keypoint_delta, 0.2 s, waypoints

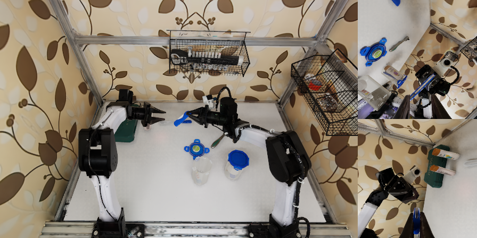R 48 668 586, -93 16 34, 22 97 14, 8. L -76 679 585, 92 34 18, 19 -80 57, 30. Camera 885, 0 77 64, 100 0 0

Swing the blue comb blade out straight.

R516502522489492439481477434 L523487510511450466519456500
